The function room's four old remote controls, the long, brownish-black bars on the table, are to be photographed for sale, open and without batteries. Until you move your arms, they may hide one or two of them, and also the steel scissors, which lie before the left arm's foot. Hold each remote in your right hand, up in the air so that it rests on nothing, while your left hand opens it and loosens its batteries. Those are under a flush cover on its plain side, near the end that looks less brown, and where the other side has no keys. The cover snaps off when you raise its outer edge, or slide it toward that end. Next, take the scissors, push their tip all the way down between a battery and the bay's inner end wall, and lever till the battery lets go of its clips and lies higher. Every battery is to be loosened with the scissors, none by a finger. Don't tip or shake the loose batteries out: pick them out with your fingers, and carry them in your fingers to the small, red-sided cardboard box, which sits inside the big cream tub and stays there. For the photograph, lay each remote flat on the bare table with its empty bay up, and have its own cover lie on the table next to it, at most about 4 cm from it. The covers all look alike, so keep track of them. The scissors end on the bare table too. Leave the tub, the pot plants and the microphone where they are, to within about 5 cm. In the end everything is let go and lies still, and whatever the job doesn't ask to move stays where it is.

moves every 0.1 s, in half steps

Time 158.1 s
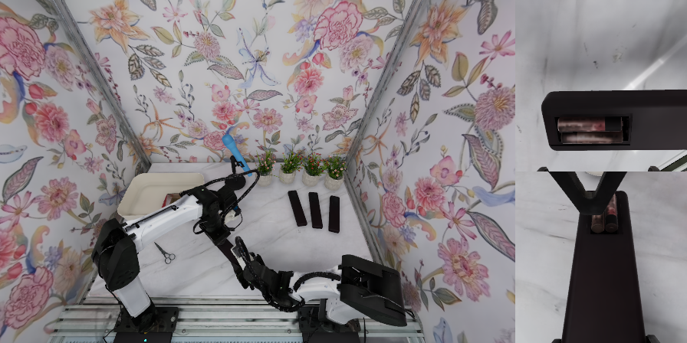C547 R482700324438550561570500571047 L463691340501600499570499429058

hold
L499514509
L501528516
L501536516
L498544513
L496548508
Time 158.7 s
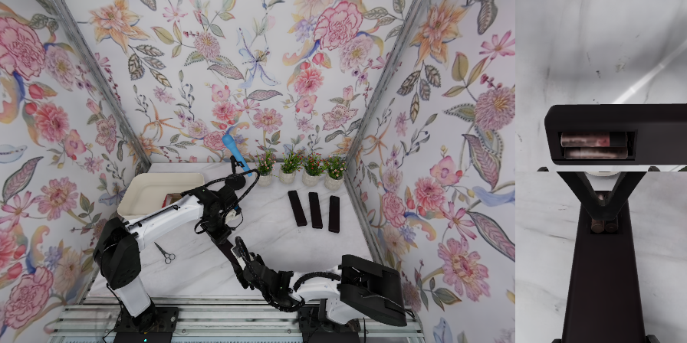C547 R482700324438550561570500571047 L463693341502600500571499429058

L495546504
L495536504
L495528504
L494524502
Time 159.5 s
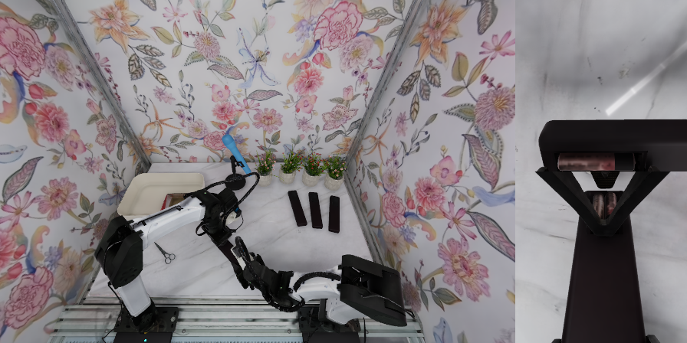C547 R482700324438550561570500571047 L463697342501600499571499429058

L496512499
L499504503
hold
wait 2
L499502498498498501495
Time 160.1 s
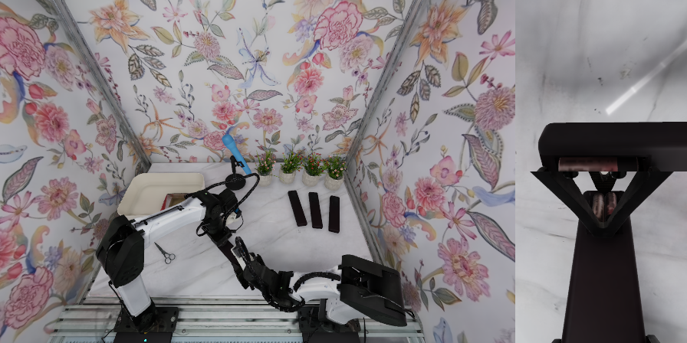C547 R483700324439550561570500571047 L463698342501600499570499429057

L499502498498498501495
L499500498498498501490
L498500501500498500490
L498500501500498500490
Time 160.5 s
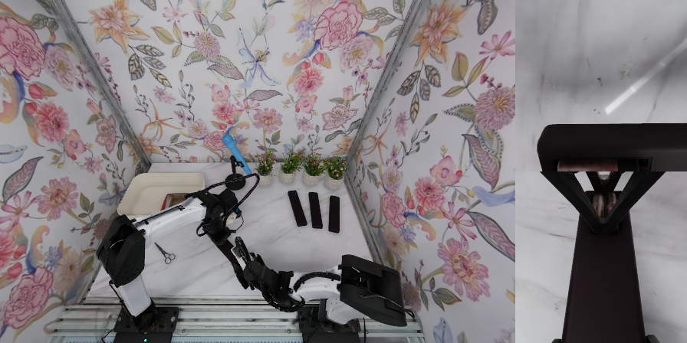C547 R483700323439550561570500571047 L463699342501600499571498429046

L500498500500498500490
L500498500500500500490
L500498500500500500495
L500498500500500500495
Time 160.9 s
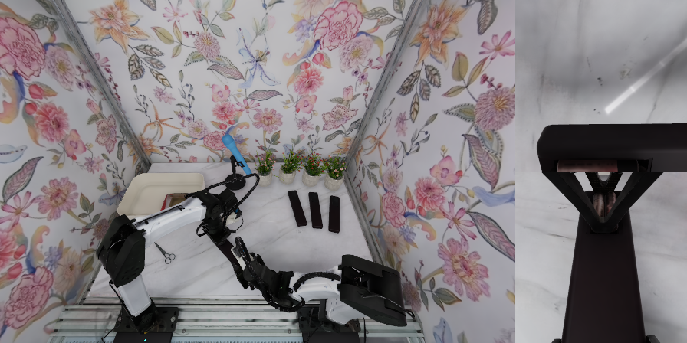C547 R483700323439550561570500571047 L463699342501600498571498429044

L500484500500500500495
L500472500500500500505
L498444501
L499420503
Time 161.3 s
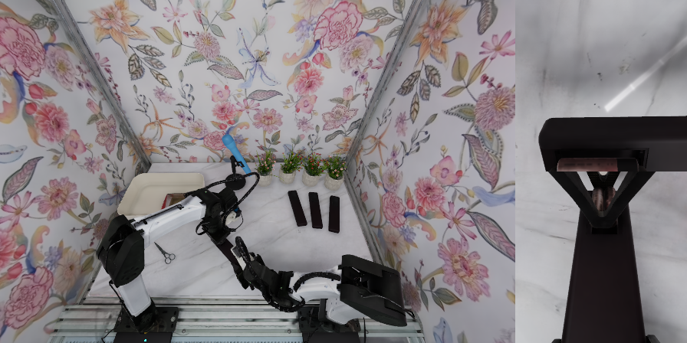C547 R482700324438549561570500571047 L463695342501600498571498429044

L470424533506488498500
L439438557510476497500
L408464580511466496500
L400474595517462495500
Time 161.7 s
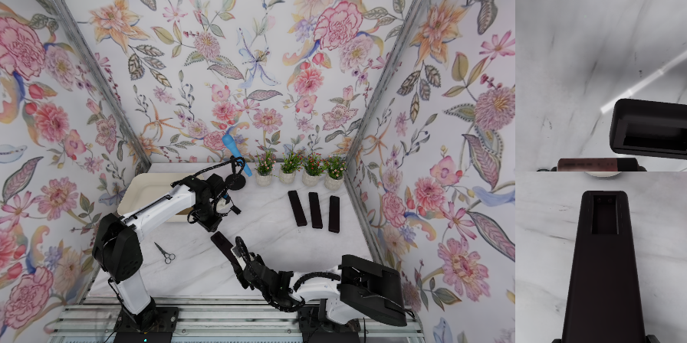C547 R482700324438549561570500571047 L452690351501600500581499442044

L405476604521464493500
L412478612527466493500
R522504529 L416480619527468493500
R542506560 L415490622525468494500
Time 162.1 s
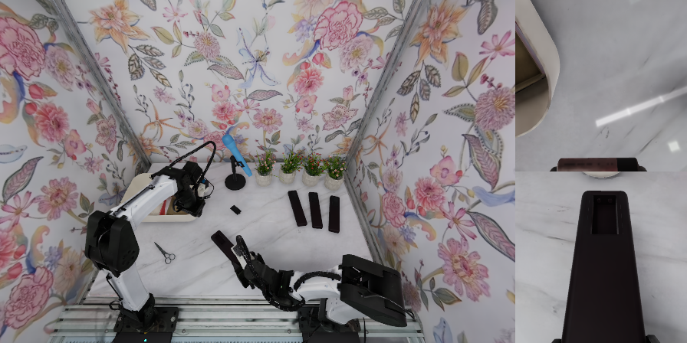C547 R484699326439549562572500570047 L435688367503600509593501463044

R560510582502498499490 L413494622525466494500
R560516577502492499490 L411492623526466496500
R550518566500486500490 L412488625528464495500
R543514564501482502490 L412486627528462495500
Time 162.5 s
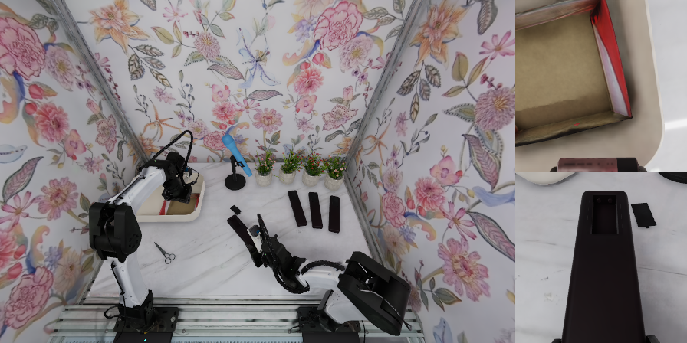C547 R496700343443548567577501564047 L419690384502599517599501483044

R542518564500480500490 L416504619526462496500
R541522563500480500490 L420522612523464495500
R527528552500478500490 L446558582520474496500
R515530548503478503490 L471582560516484497500
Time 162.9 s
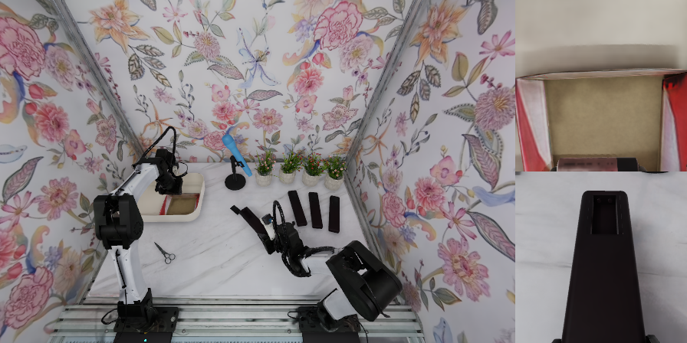C547 R507704354445551566577501564047 L406696396500597523600500500044

R496540527506480505490 L494592540515492500500
R486548509506482505490 L504594532513498500500
R480542498506484506490 L506574532515500500500
R484536495506486506490 L505552534515500500500
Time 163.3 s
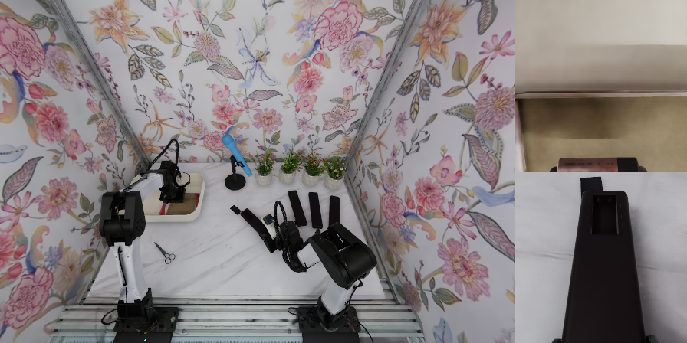C547 R508713359442551563574501567047 L405714397499597523600500503044

R487528492506490506490 L505520534516500499500
R490524488504490505490 L506502532515500500500
R494516487503492503490 L505496523511500501500
R493512485501492502490 L505494517508500499500
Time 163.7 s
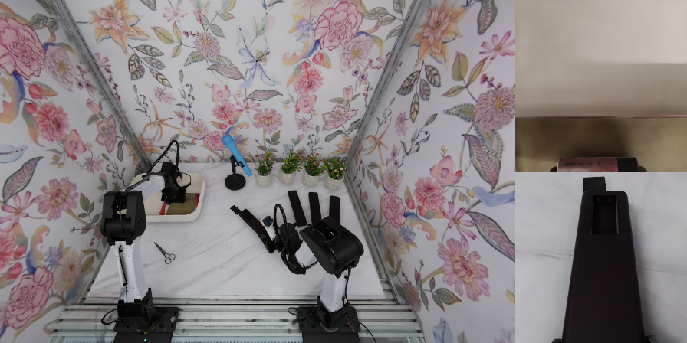C547 R507715360440548564573501568047 L405716399499596526600500503044

R495512485498492501490 L507496515506500500500
R498516482496492499490 L506496513506500500500
R498518482496494499490 L506496511
R498520480496492499490 L504498507
